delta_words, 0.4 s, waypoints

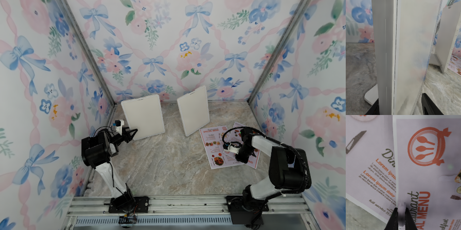R 396 871 356, 1 100 0, 52 0 86, 8. L -272 788 531, 72 9 68, 67 -34 -66, 46. Camera 885, -1 77 64, 100 2 0

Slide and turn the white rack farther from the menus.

R right 0 tipaway 0 close 8 L right 21 up 8 near 28 tipaway 2 cw 1 tipleft 1 close 12
